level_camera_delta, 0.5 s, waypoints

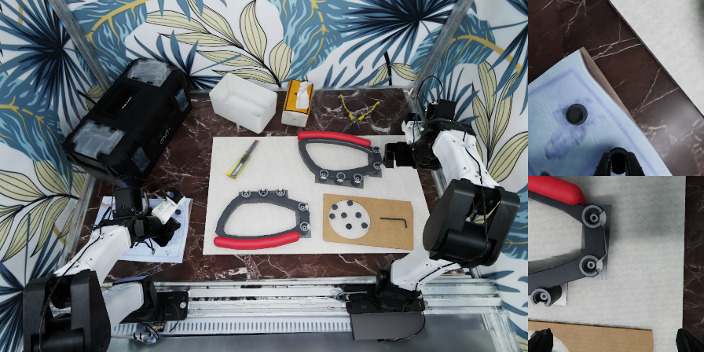R 390 758 474, 0 95 32, 100 1 -1, 92. L -262 856 325, 35 85 40, 79 -4 -61, 13. Camera 887, -1 87 49, 100 1 0

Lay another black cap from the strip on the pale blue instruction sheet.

R500500499500500500500 L499502506506501501493
